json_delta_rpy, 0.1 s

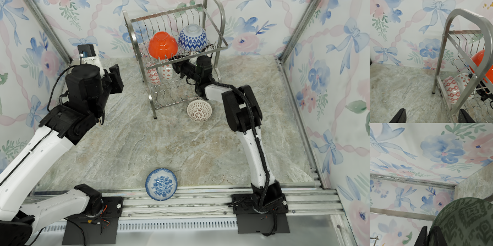R 598 28 159, 61 79 5, 13 -4 -99, 8. L 357 206 349, 96 1 -27, 5 -99 12, 53. Camera -105 -19 836, 48 -2 -88, -2 -100 1

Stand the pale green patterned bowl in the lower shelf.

{"right": {"position": {"x": -0.5, "y": 0.4, "z": 0.1}, "rotation": {"roll": -0.3, "pitch": -0.2, "yaw": 0.1}, "grip": 0.00}}
